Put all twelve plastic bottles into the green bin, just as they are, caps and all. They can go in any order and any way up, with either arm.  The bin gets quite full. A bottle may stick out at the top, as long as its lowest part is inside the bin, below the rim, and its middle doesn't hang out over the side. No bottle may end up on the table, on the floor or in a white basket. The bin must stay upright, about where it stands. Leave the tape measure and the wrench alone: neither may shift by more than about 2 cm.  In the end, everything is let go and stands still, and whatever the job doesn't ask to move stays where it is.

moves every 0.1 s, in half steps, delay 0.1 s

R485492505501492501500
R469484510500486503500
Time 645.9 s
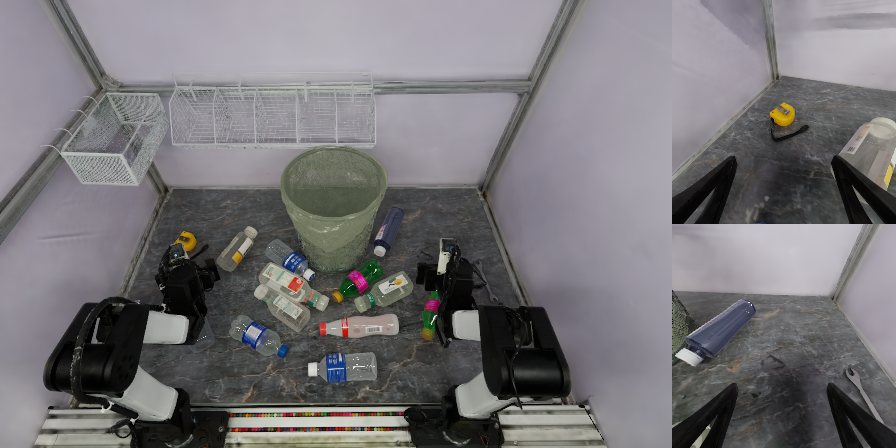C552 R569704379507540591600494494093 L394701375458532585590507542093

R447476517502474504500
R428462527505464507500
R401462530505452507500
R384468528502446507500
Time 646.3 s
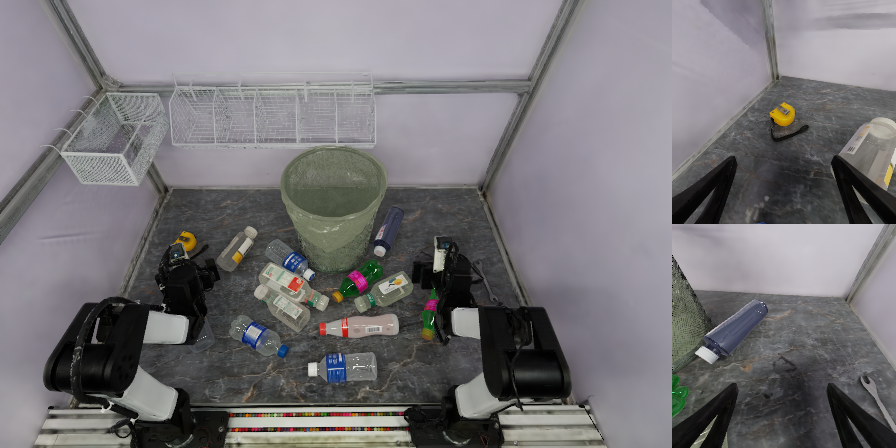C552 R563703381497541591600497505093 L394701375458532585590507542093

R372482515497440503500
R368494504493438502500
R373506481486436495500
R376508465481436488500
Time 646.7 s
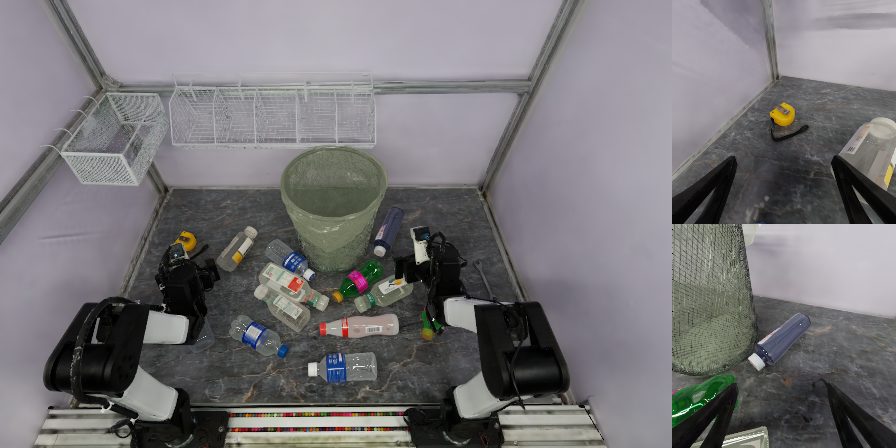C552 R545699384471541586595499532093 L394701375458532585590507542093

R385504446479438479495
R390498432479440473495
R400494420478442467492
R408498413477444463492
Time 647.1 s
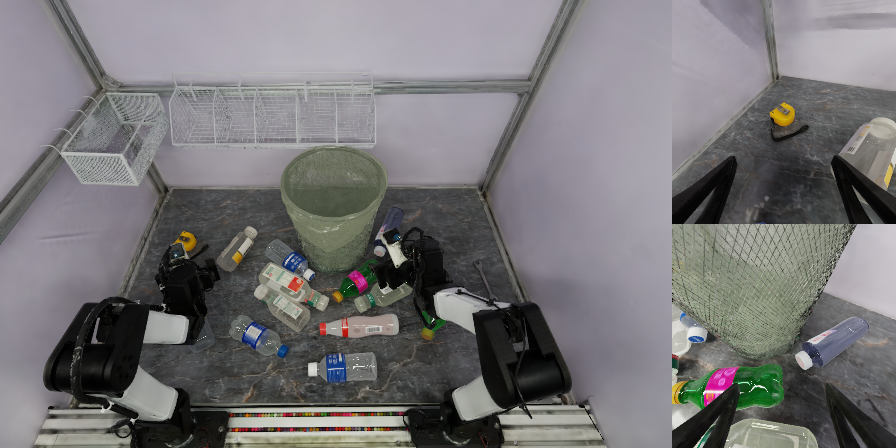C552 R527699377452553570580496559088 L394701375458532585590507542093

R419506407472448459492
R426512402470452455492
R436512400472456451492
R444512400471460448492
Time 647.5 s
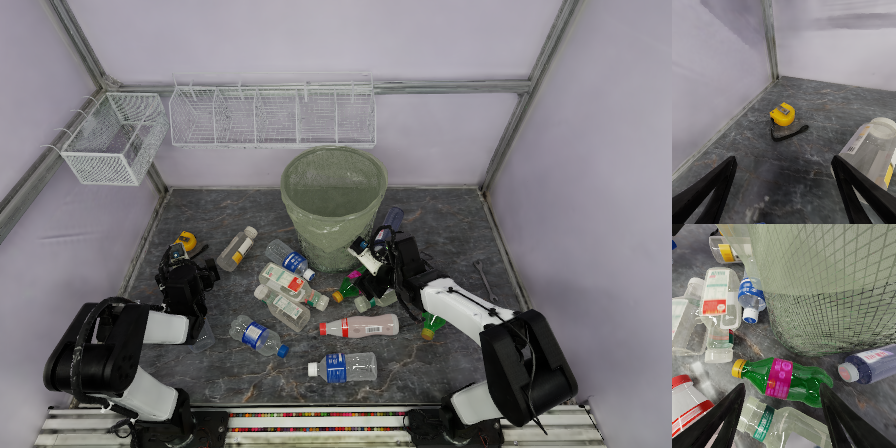C552 R513698367446567551562491578078 L394701375458532585590507542093

R451512398471464445492
R458518396471468442492
R465524392472470438493
R471524388474472436500
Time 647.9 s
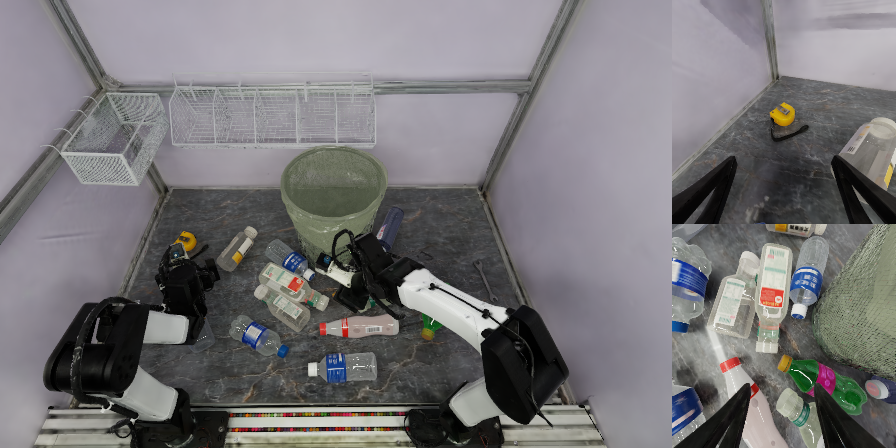C552 R499696351455584530538488592065 L394701375458532585590507542093

R476520388475474435500
R479516391478474435500
R485516393478478435500
R489516394479480436500
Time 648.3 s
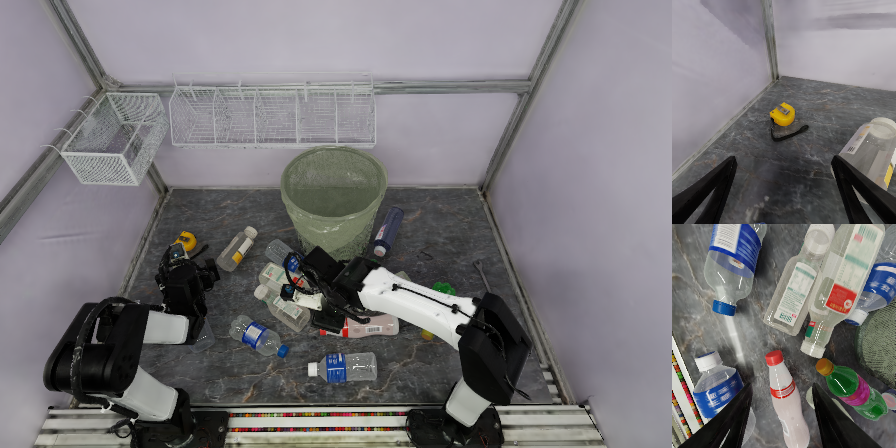C552 R488697335476596515516489598063 L394701375458532585590507542093

R496518403482484439500
R502520408482486442500
R507520420485490447500
R510520431487492451500
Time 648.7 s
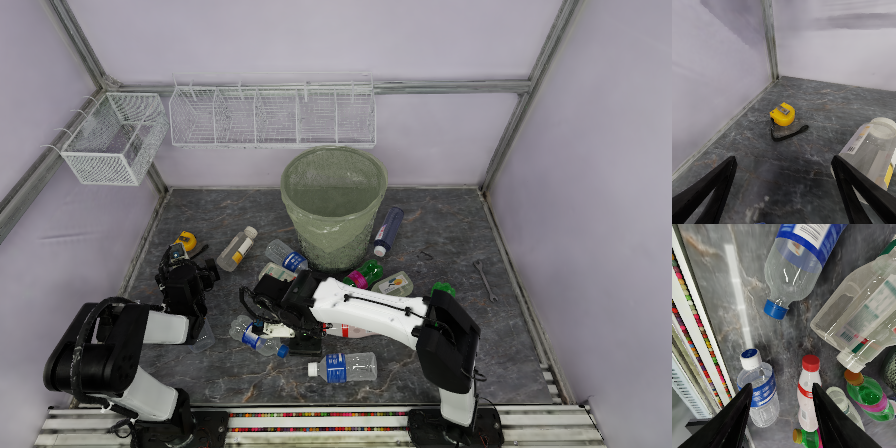C552 R481700320499600506501494600063 L394701375458532585590507542093

R514516443489494458500
R514514451492494464500
R519508466494498471500
R523502480496500478500
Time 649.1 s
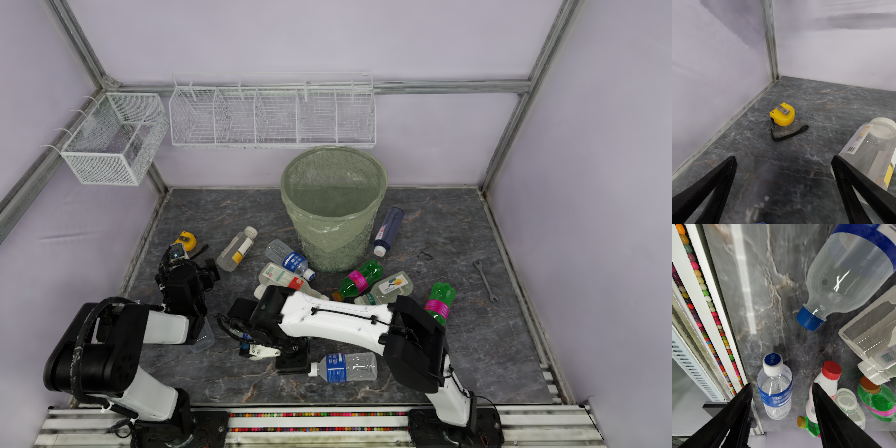C552 R478703312514599502496499600063 L394701375458532585590507542093

R523498489498500485500
R522498493498500487500
R519500493498500487500
R519500493498500487500
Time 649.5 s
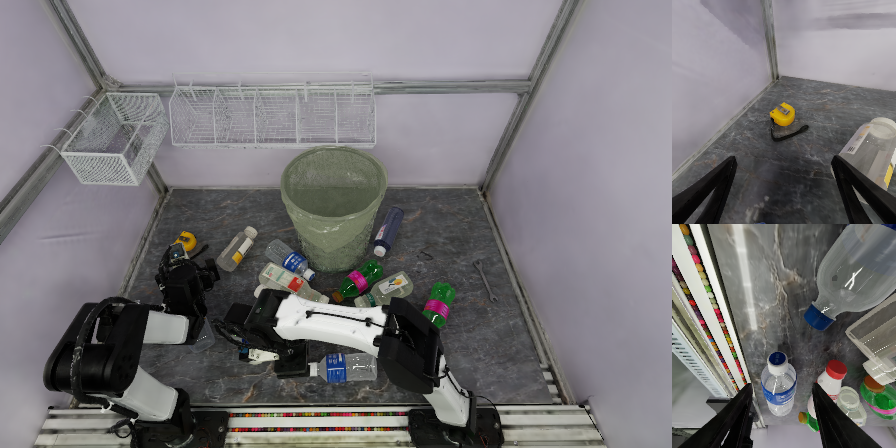C552 R479703311517599501496499600063 L394701375458532585590507542093

R517500493498500490500
R510500495498500493500
R505500497
R501502496
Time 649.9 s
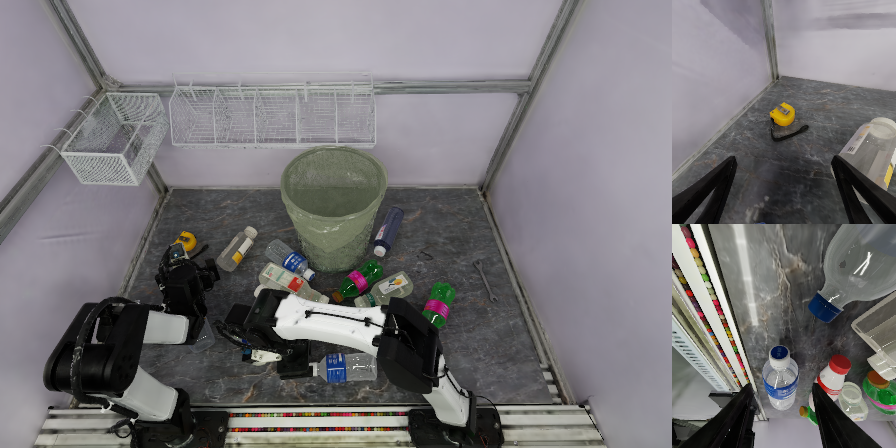C552 R481703311521598500496501600063 L394701375458532585590507542093

hold
hold
hold
hold
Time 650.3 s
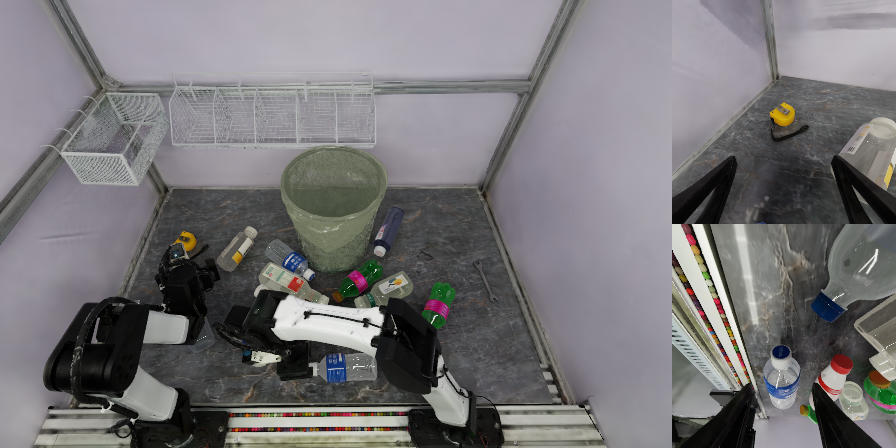C552 R481703310522598500496501600063 L394701375458532585590507542093

hold
R504516498
R510530495500498500500
R517548493
R514552494502496504500
R504546498503496508500
R496538502504496514500
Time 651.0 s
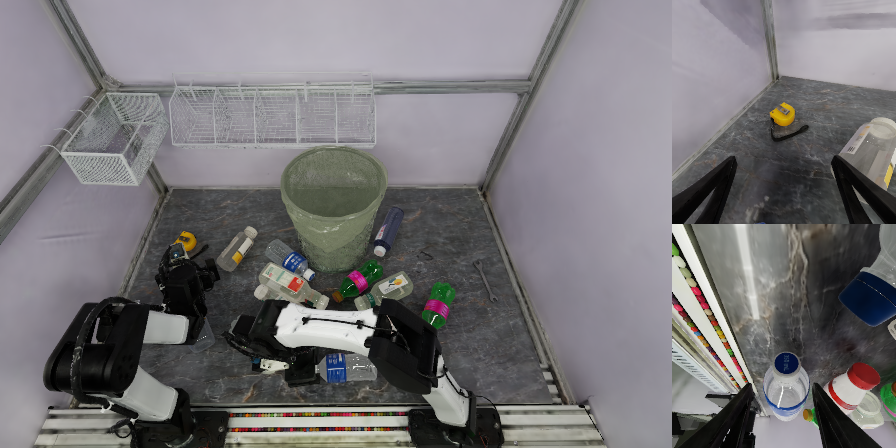C552 R485710309527596499495503600063 L394701375458532585590507542093

R488526505505498515500
R489518506504498514500
R486504506504498514500
R488498505504498511500
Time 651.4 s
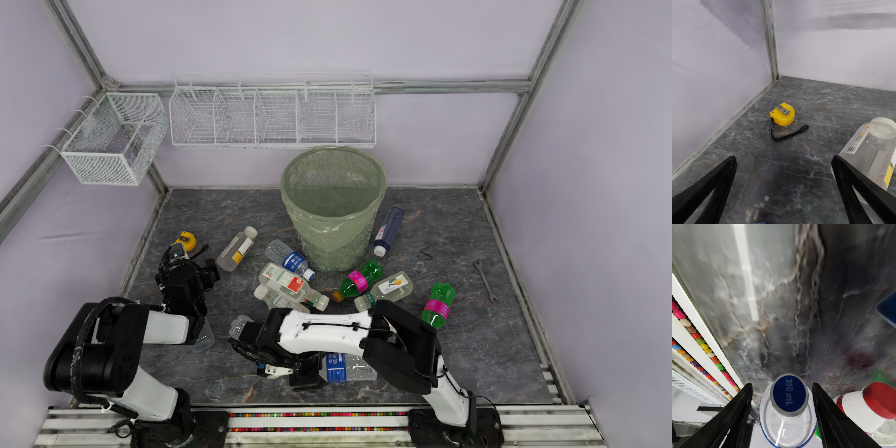C552 R486718308526596499495502600063 L394701375458532585590507542093

R490494505502498510495
R493492505502498510495
R495492503502498507492
R497492503502498507492
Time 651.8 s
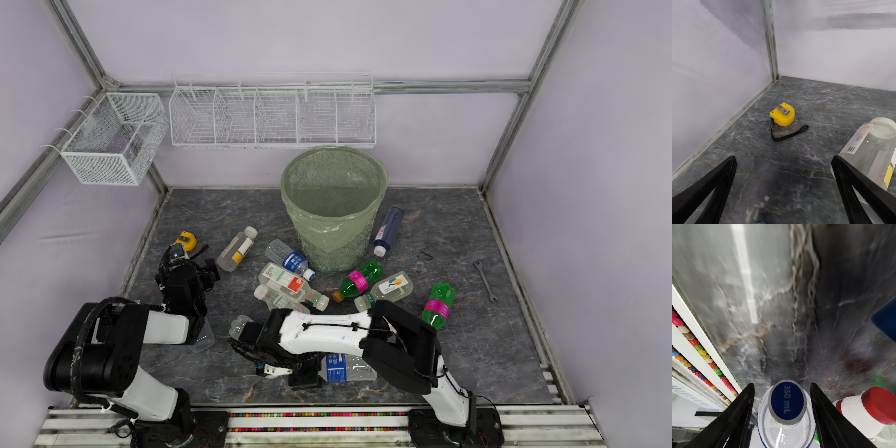C552 R486718308525597500495501600057 L394701375458532585590507542093

R497490503502498507492
R497492503500498506492
R497494503500498503492
R499498501500500500492
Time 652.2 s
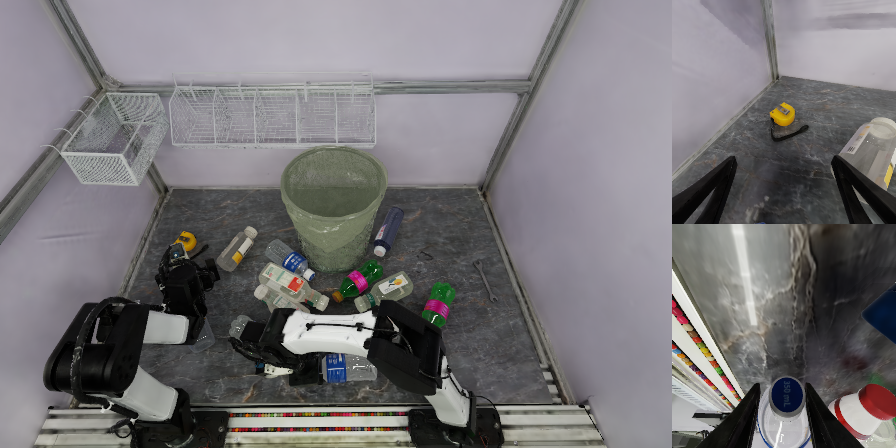C552 R485717309522598501494500600046 L394701375458532585590507542093

R499500501500500500492
R499500501500500500492
R499500501500500500492
R499498501500500500492
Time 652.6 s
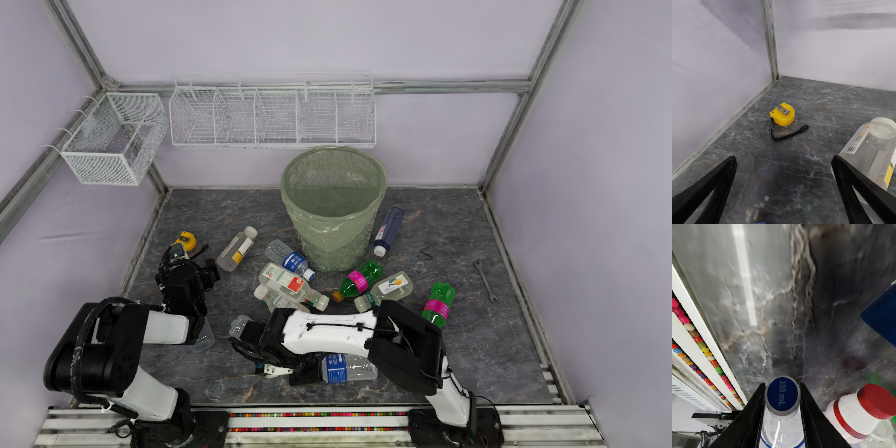C552 R485717309522598501494500600034 L394701375458532585590507542093

R499480507503500500492
R501462514506500502492
R503430530512500505492
R508404542516500506495
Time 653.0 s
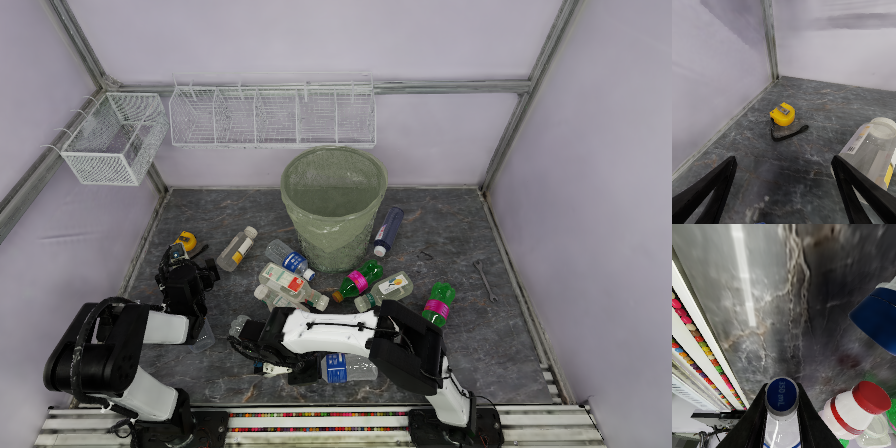C552 R485716309521598502493500600029 L394701375458532585590507542093

R513398549519500506495
R517406550520500504506
R522444530513498498500
R519472514507498493500
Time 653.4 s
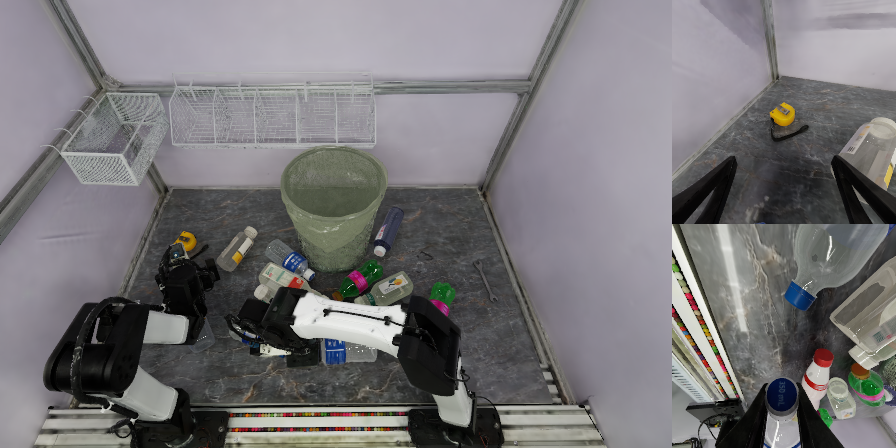C552 R484701317514598511494489599029 L394701375458532585590507542093

R514492505502500494500
R510496504
R506496502
R506496502
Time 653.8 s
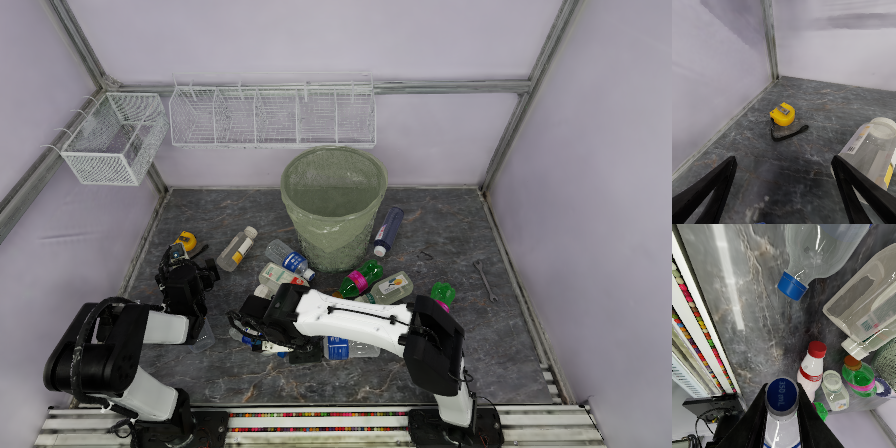C552 R485699317515598513493488599029 L394701375458532585590507542093

R506496502
R503496503
R501496501
hold
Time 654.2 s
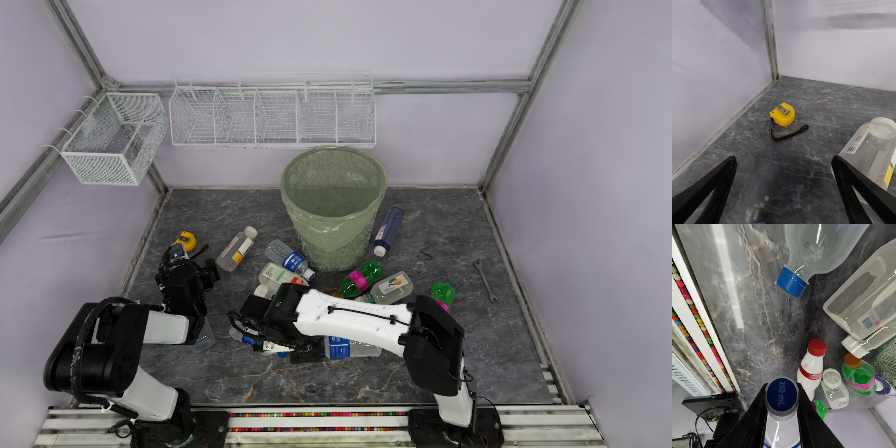C552 R486699318516598513493488599029 L394701375458532585590507542093

hold
hold
hold
hold
hold
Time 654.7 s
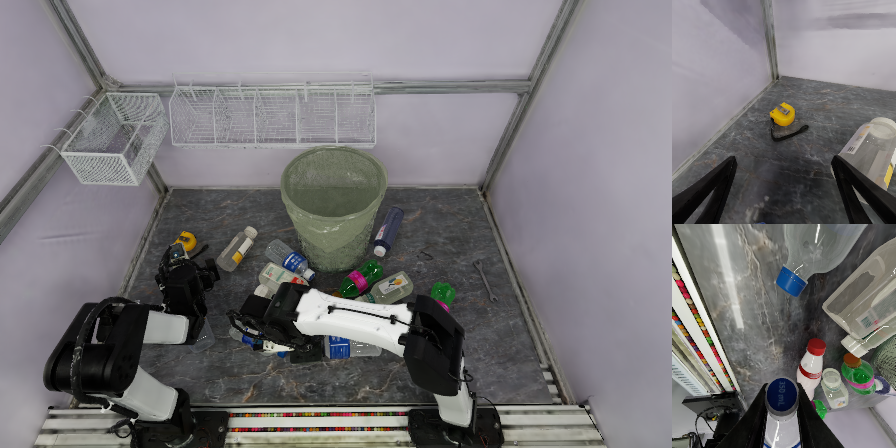C552 R486699318516598513493488599029 L394701375458532585590507542093

hold
R501482511504504504500
R503464521506508508500
R507436538512514516500
R509418548515518522500
R513398557520522529500
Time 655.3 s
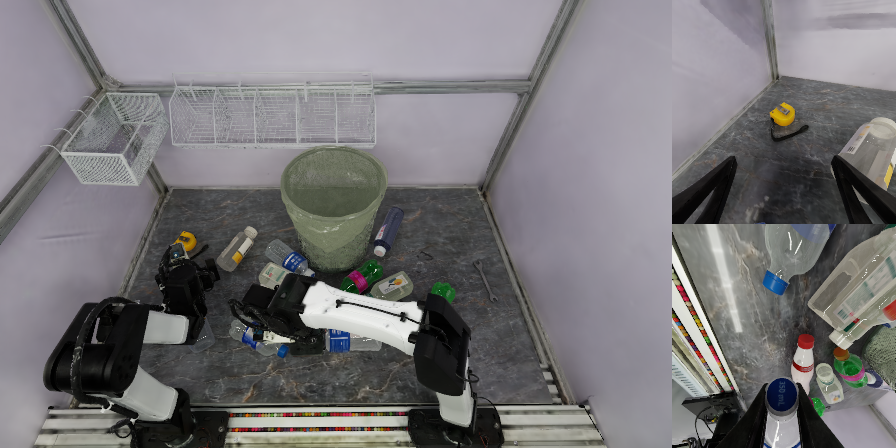C552 R486692322511598516498484599029 L394701375458532585590507542093

R515390564522526530500
R518386567523526534500
R520386568525528535500
R520388565525526538500
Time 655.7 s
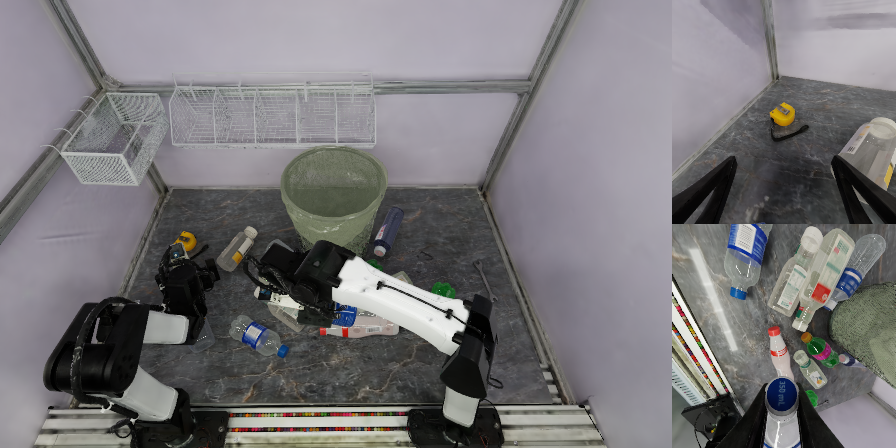C552 R488675331498597526512475596029 L394701375458532585590507542093

R515388567526524539500
R513388567527522542500
R510386570528522544500
R503384572530520545500
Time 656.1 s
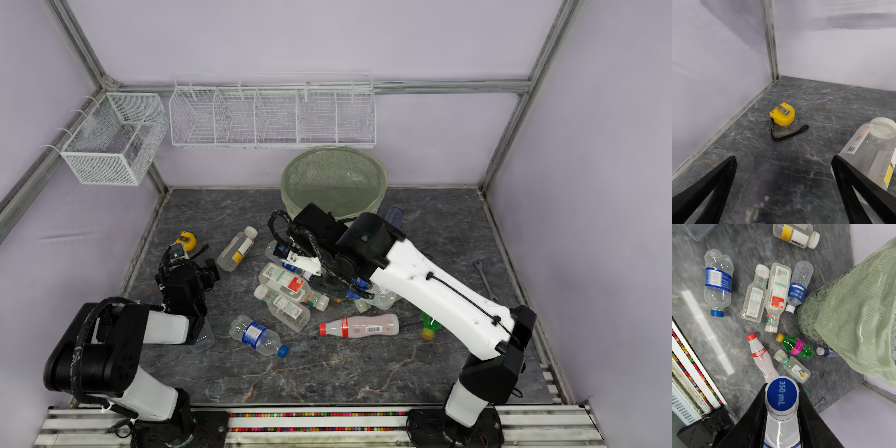C552 R495654342482589541533466588029 L394701375458532585590507542093

R499380574533518548500
R492376576534516549500
R489374579537512549500
R482370580538510547500
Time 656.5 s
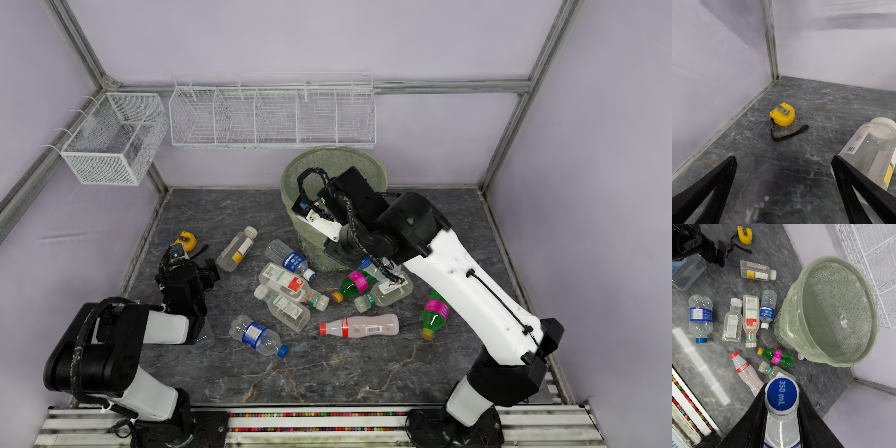C552 R499636352471577557550461578029 L394701375458532585590507542093

R478372585540506546500
R470380588539504540500
R461396599536502535500
R448426609529500528500
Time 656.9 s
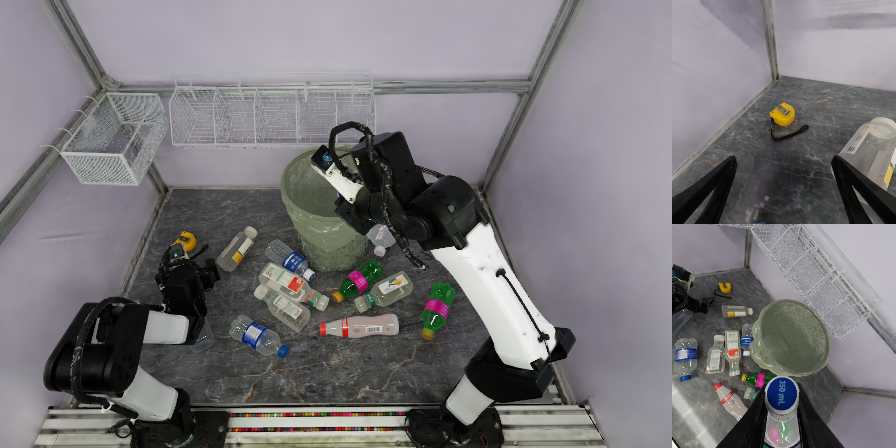C552 R502616362462558572563460566029 L394701375458532585590507542093

R443446615526500525500
R441476621518500524500
R438494621514500523500
R439522620506502524500
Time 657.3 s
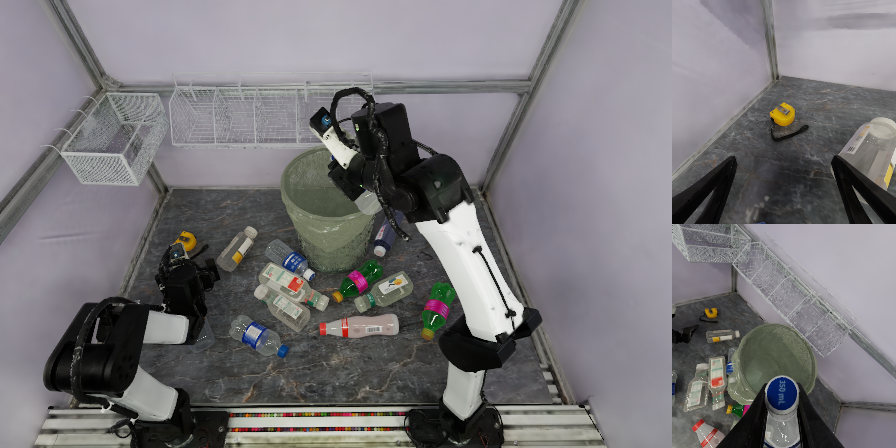C552 R499609375460548578569460560029 L394701375458532585590507542093

R439540617502504525500
R446574610490508526500
R450596608483512525500
R454622603474514523500
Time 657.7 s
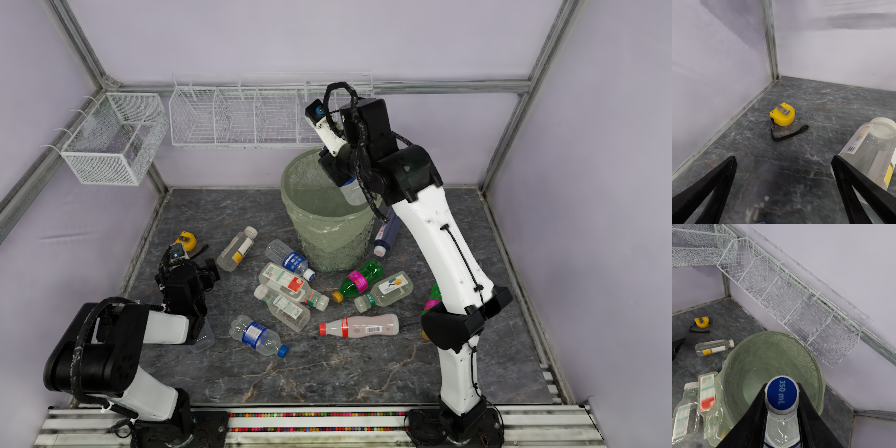C552 R494618391461548578575467558029 L394701375458532585590507542093

R456638598471516520500
R461650589467516516500
R465652581467516513500
R469648574468516512500
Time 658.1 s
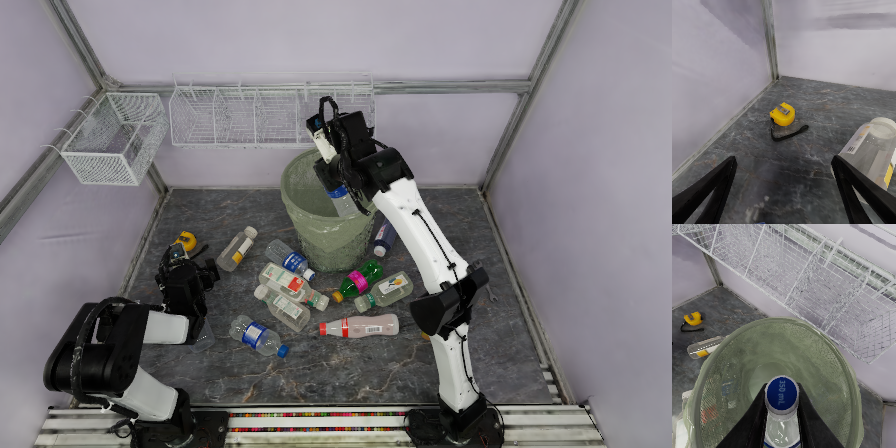C552 R492639403466561572581481555029 L394701375458532585590507542093

R475644564468516509500
R482634548469514508500
R487628539471514506500
R490622529470512503500
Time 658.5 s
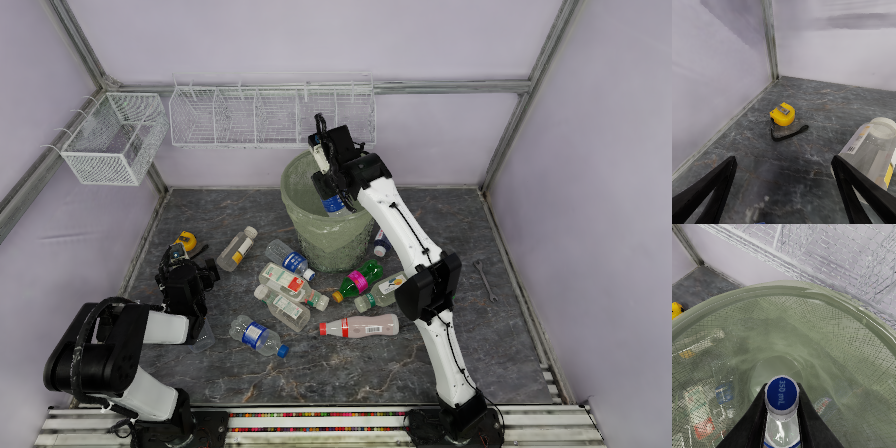C552 R491661410472572563586490550029 L394701375458532585590507542093

R490618523472510502500
R491612516476508500500
R494612510477506499500
R494602510482504500500
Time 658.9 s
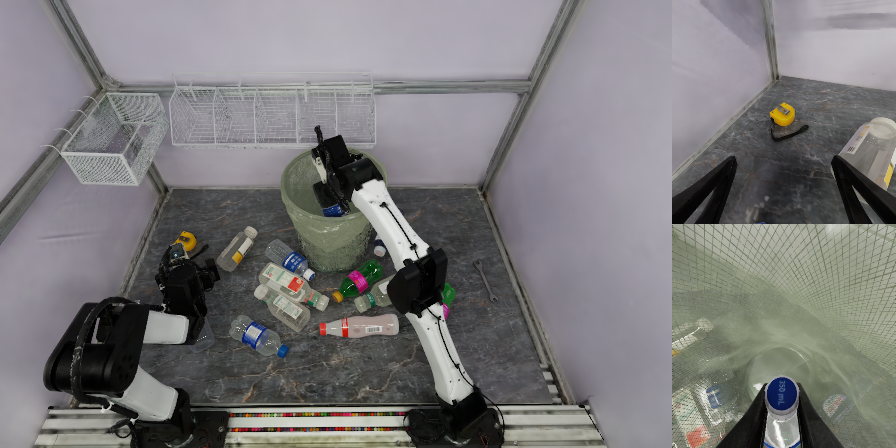C552 R492675412476581554588495546029 L394701375458532585590507542093

R494596513486504501500
R491590516487504502500
R488578519492504503500
R483550522499502507500
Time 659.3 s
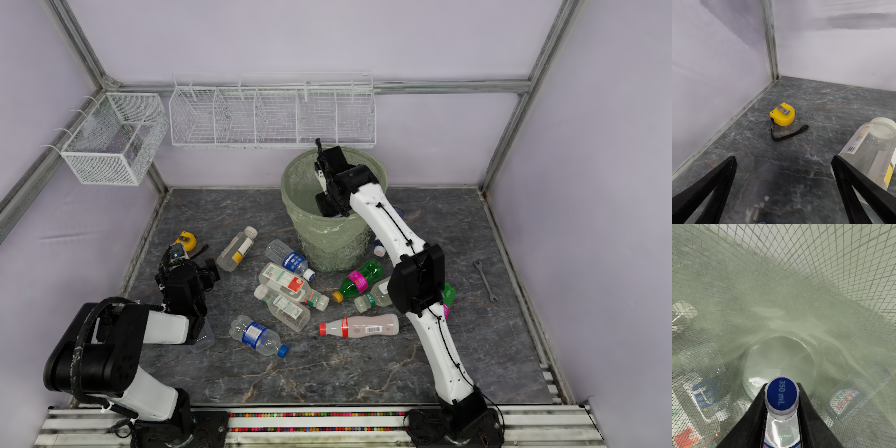C552 R494685411480586547589496545029 L394701375458532585590507542093

R484544521
R484540518500500506524
R484530518500500506524
R484526518503500505514
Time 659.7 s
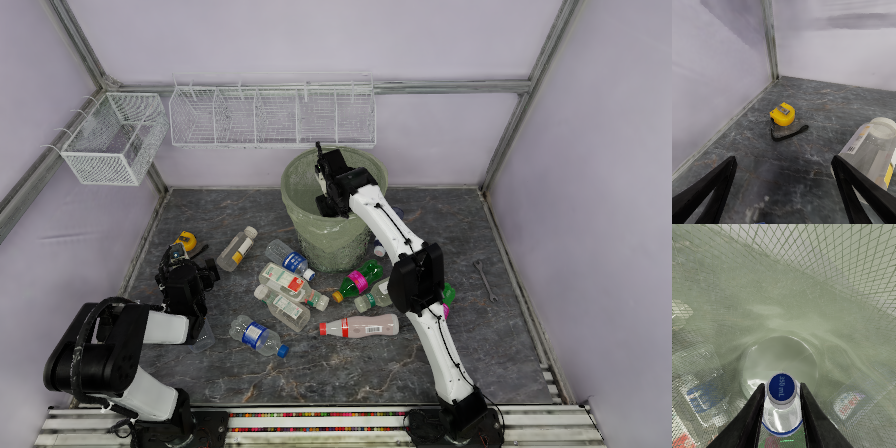C552 R494688411480587546590497544044 L394701375458532585590507542093

R484526518
R485526516
R489520512
R496498502
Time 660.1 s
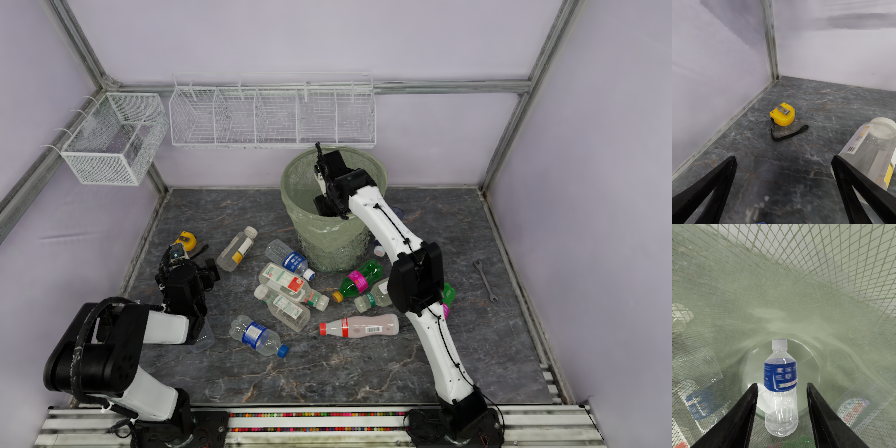C552 R492689413478585547590498544052 L394701375458532585590507542093

R501474493501500501500
R509436481504500504500
R515404471507498507500
R523360453512498508500
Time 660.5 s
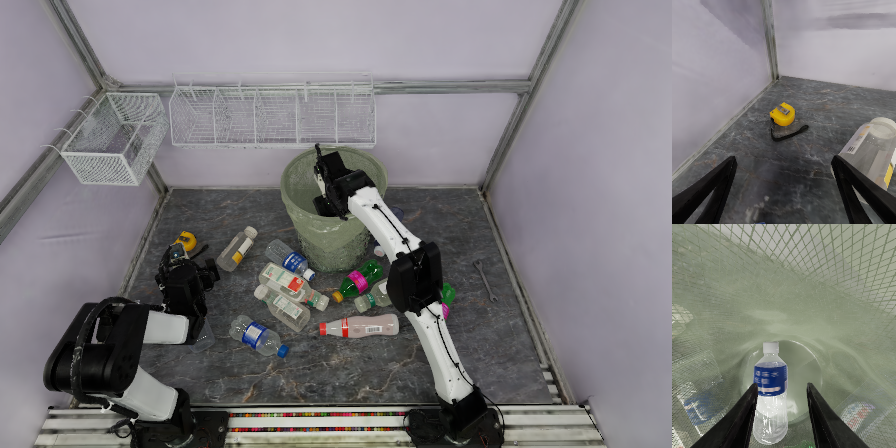C552 R492691413478585547590499544052 L394701375458532585590507542093

R532320440518498510500
R542304422519498512500
R550314411519498512500
R551348406513498509513
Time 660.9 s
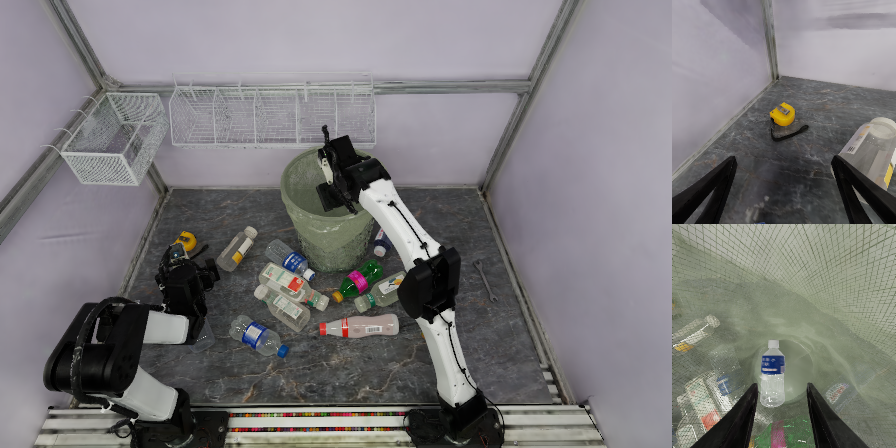C552 R495668406473580554590501545052 L394701375458532585590507542093

R551376409510498506513
R544408424506500505513
R540430431504500504506
R530456451
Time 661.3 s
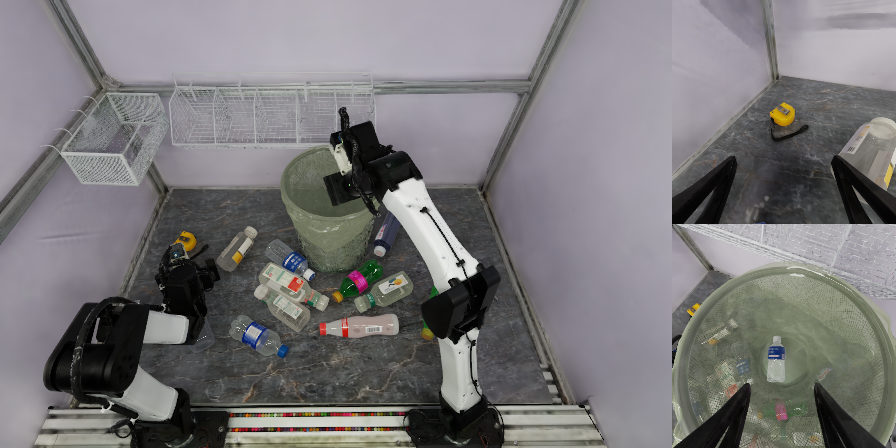C552 R500650396469574559589502545066 L394701375458532585590507542093

R521472465
R514478478
R512484481
R512482481
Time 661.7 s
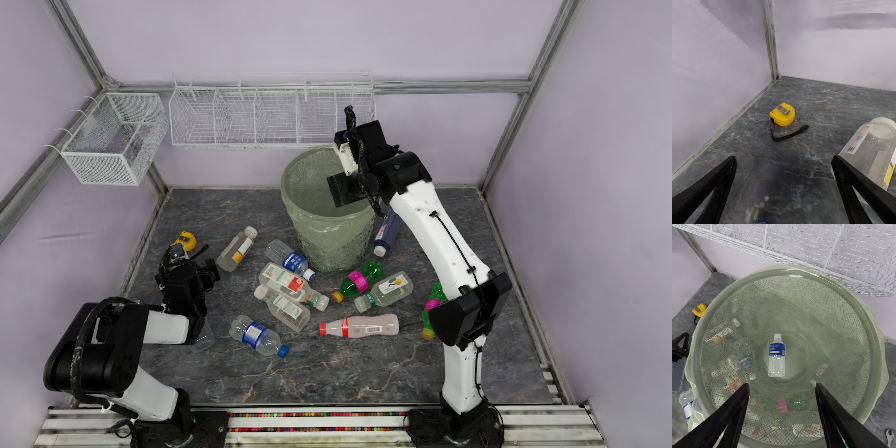C552 R503646393468573560589503545069 L394701375458532585590507542093

R512482481
R510482482
R509482487
R507488493
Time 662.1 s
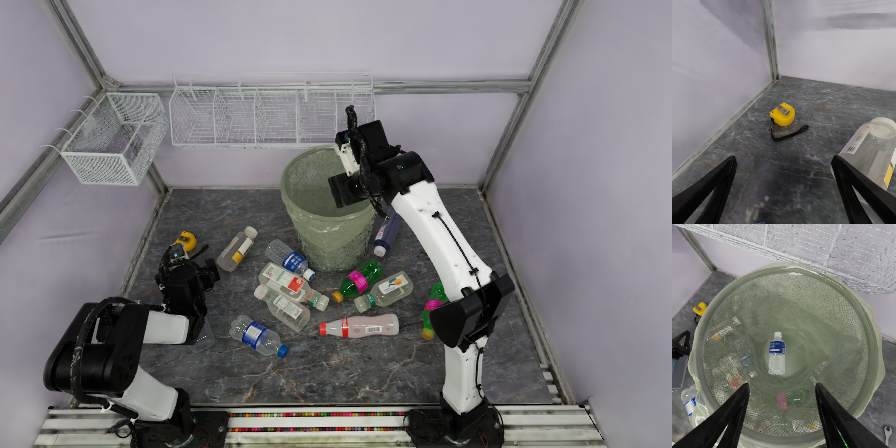C552 R503645391468574559589503545069 L394701375458532585590507542093

R503498497
R499506501
R499508501
R499504501
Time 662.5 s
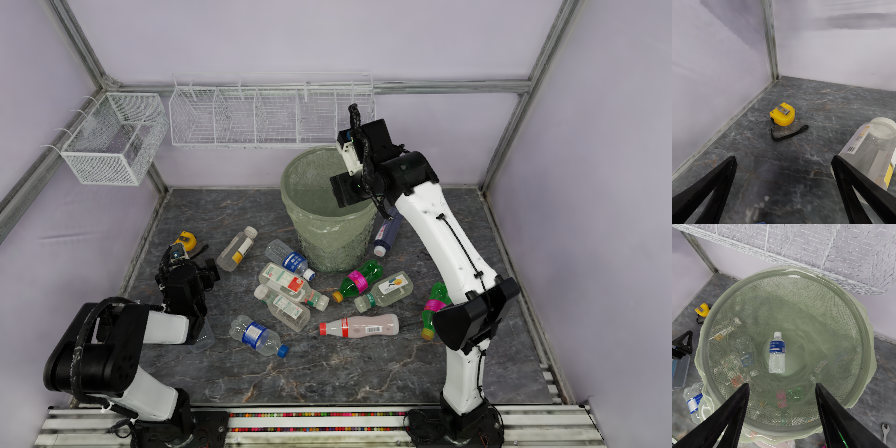C552 R504644390468573560589503545069 L394701375458532585590507542093

R497504503
hold
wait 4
R514498491495504503500 L500502497496500496500
R530498478489508506500 L500504494490498494500
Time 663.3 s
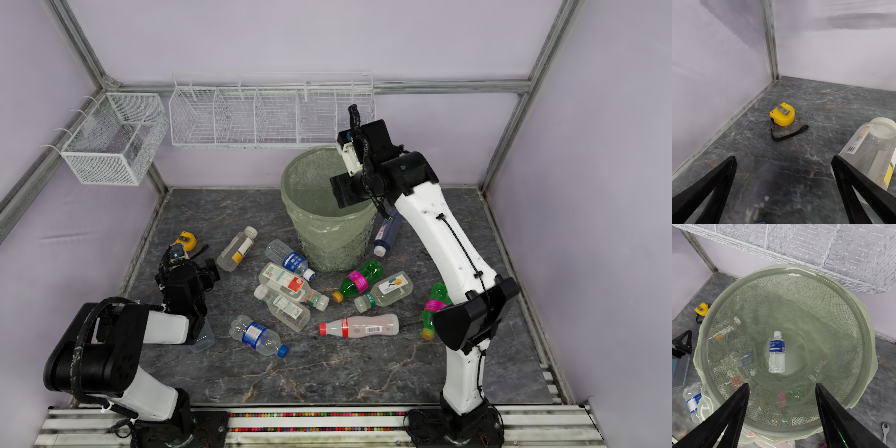C552 R504644390468574560589503545069 L394701374458532585590507542093

R554500460481516510500 L498506490484498488500
R572500443472522513500 L498500490481498486500
R585508428463530518500 L495502488475496480500
R587520423456536522500 L493512481467494476500
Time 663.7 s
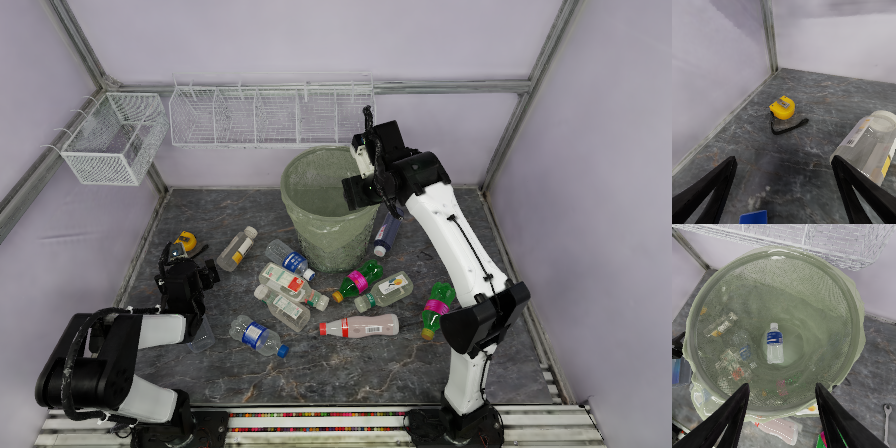C552 R512645386470578556593510536069 L394701373459540582591506542093

R583546424448540523500 L494520471459494474500
R574564429442542523500 L495526463454494473500
R560574441440544522505 L496528456451492470495
R552578447439548521505 L497526452450492469495
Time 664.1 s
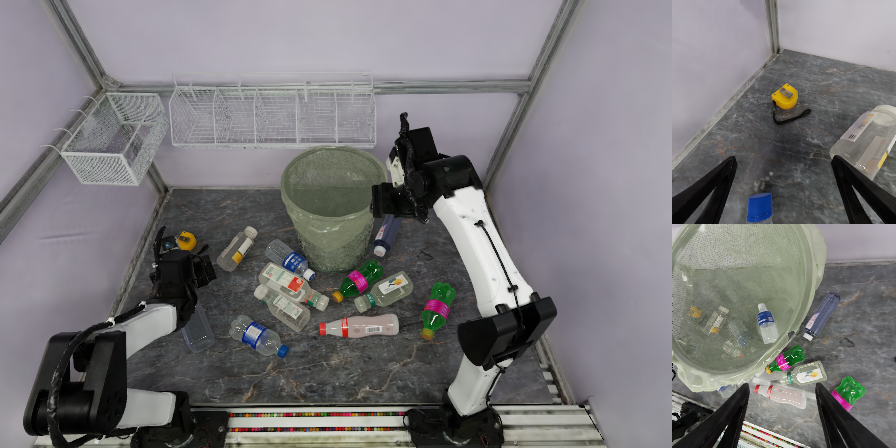C552 R527651377473586543596525511070 L393701371462556574590503543092

R544578453440550519508 L500524449450492469492
R539580459439552518506 L501520445450490469492
R534588468437554517509 L504516445451490470492
R531598474436556515506 L504516445451490470492
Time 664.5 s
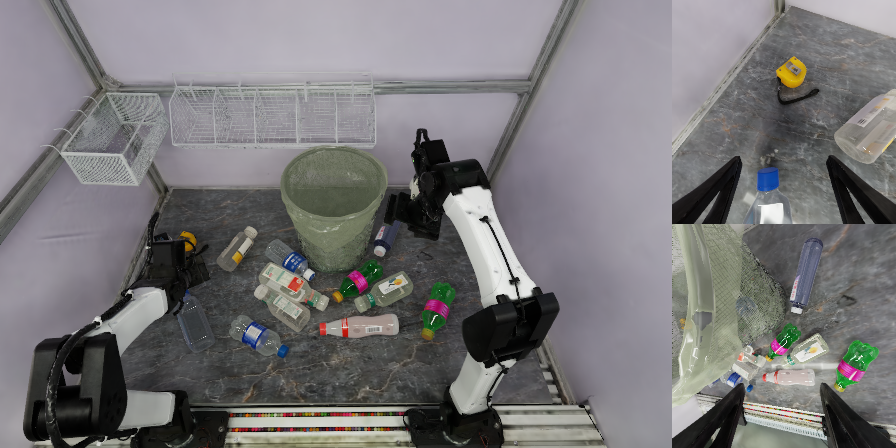C552 R535662372474593526592532478080 L392702367469575558589500546082

R530606478434556511505 L504520445450490472492
R527608479435558510500 L502522443452490473492
R524608482440556508500 L505520446455492476492
R523608477442556508500 L505514449459492477492
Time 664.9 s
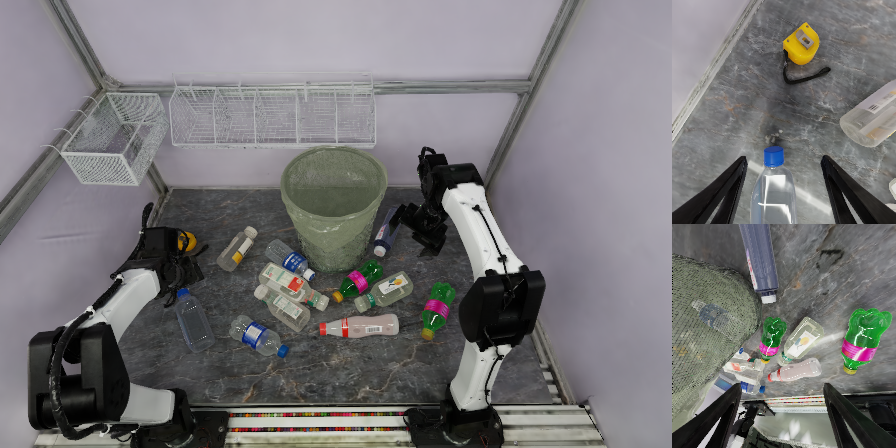C552 R541677371474596506580525445085 L392703362477588541587499550071

R520602480449552506500 L506510454465492479494
R517598483455548506500 L503508457468492482500
R515588486462542504500 L503506460472492486500
R512580487466538505500 L504504466474492487500
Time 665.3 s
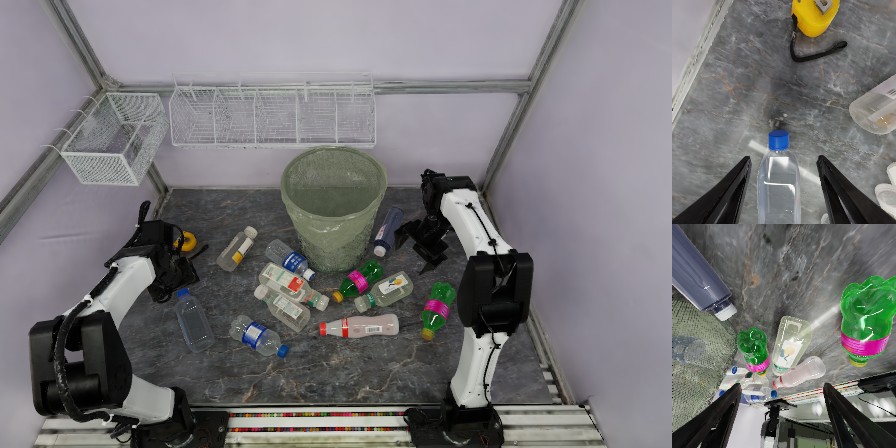C552 R544691369472596492564512424085 L393704359483594529586499552064

R509568487472532505500 L503502473481494491500
R508560485476528503500 L500502479487494494500
R503540487482518503500 L499500480490496496500
R499524489485512502500 L498500485493496496500
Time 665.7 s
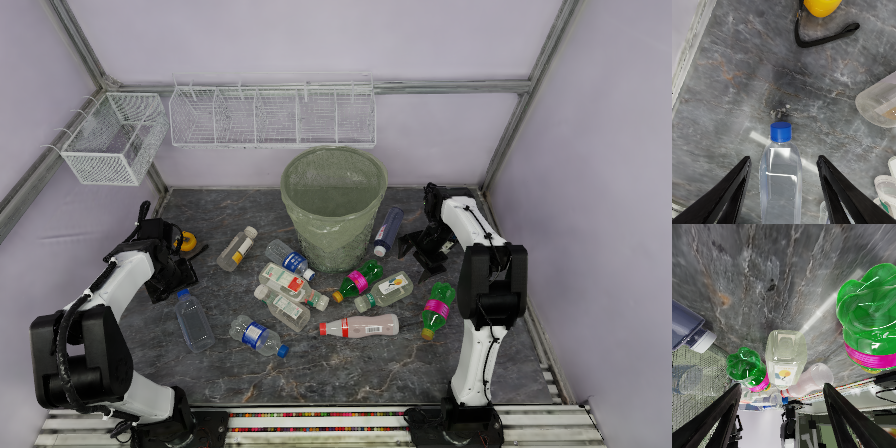C552 R547702369469594486549503413085 L393704356487597521585500553064

R499514489487506502500 L498500487493496496500
R499512486487504502500 L497498492494496498500
R499510486487502502500 L498498496
R499510486489502501500
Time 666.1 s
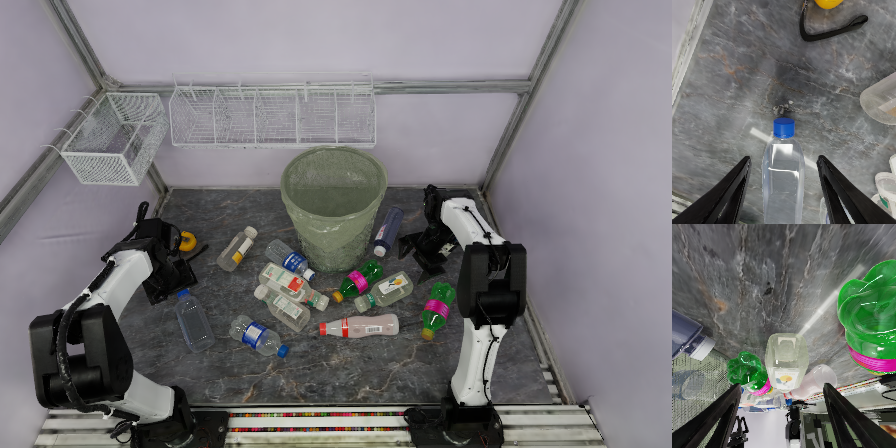C552 R547703369468594486546502411085 L393704354488598518584500554064

R499508486490502502500
R499502486492500501500
R499498489
R501500490
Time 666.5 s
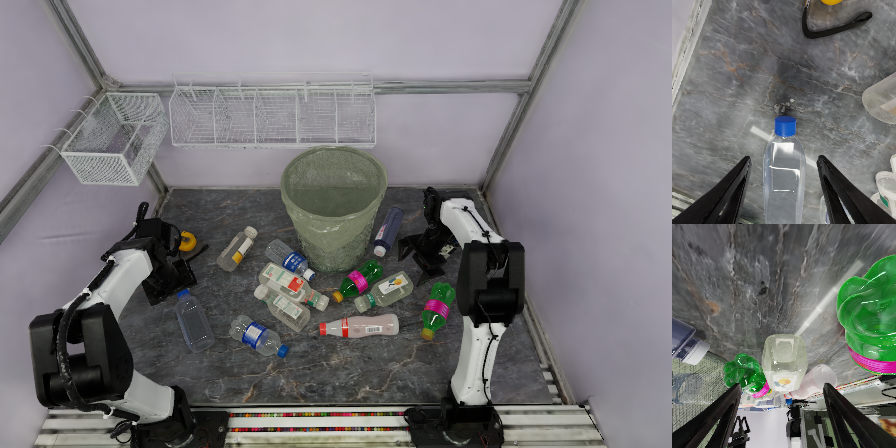C552 R546705368467593483546500411085 L393704354488598517584500554064

R501498496
hold
hold
hold
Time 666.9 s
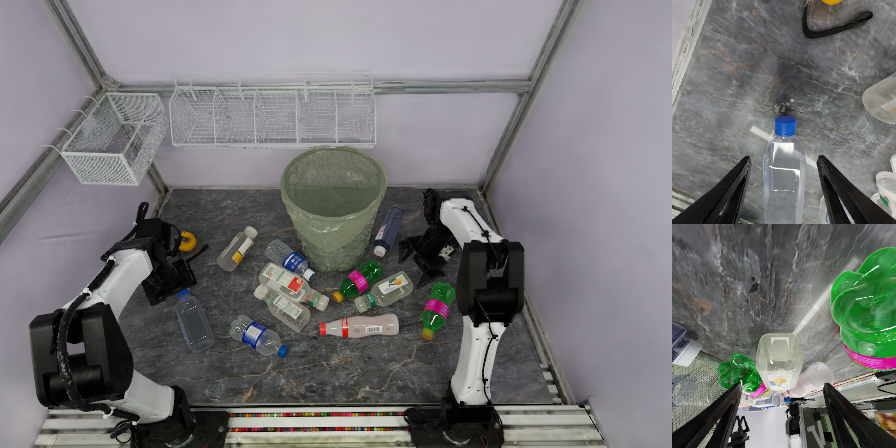C552 R546705367467592481546498411085 L393704354488598517584500554064

R499498504
hold
hold
hold
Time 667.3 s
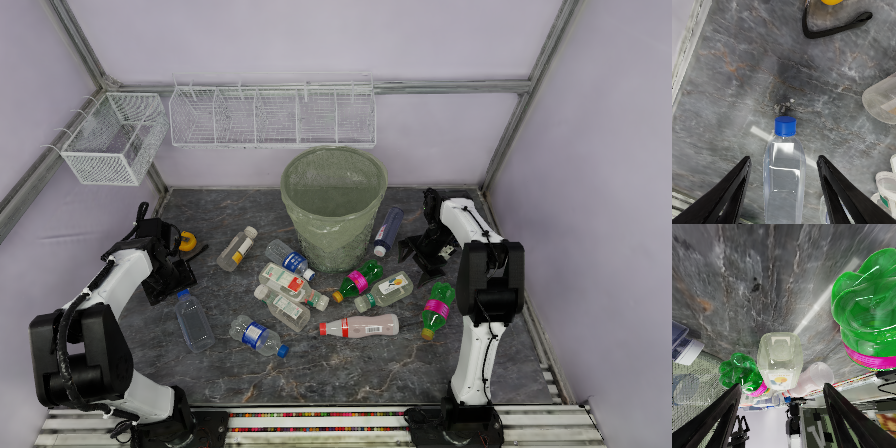C552 R546704367467593481546498411085 L393704354488598517584500554064

hold
R494514500 L498516506
R489528501 L494532510501502501500
R483544501 L489548512501504501500
R480558498 L489562509
R477558499 L492564506500506500500
